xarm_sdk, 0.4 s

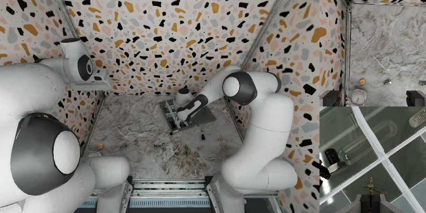R 486 -94 36, 0 0 -100, 97 -26 0, 2. L 390 406 383, 0 0 -100, 3 -100 0, 78. Camera -131 68 894, 65 -1 -76, 0 -100 1
right.set_servo_cartesian([486.1, -94.2, 35.9, -180.0, 0.2, 75.1])
right.set_gripper_position(25)
left.set_servo_cartesian([389.5, 406.0, 382.5, 179.8, 0.3, 1.8])
left.set_gripper_position(849)

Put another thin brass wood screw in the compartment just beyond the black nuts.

right.set_servo_cartesian([489.6, -92.1, 32.6, -180.1, -0.4, 74.5])
right.set_gripper_position(0)
left.set_servo_cartesian([389.4, 405.9, 382.5, 179.7, 0.4, 1.7])
